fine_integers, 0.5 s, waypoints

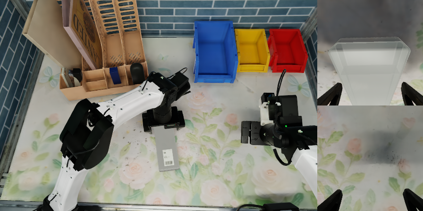R 260 -288 109, 43 0 -90, -1 -100 0, 88. L 294 9 28, -13 -3 -99, 15 -99 2, 88. Camera -26 -11 837, 45 5 -89, 3 -100 -4
25990,-28774,10861,30628,-190,6881,8751,29357,928,2799,31012,2290,-1996,8818

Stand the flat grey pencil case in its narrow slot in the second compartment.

26002,-28773,10879,30627,-190,6888,8816,28964,1063,2157,31096,2306,-2109,8820
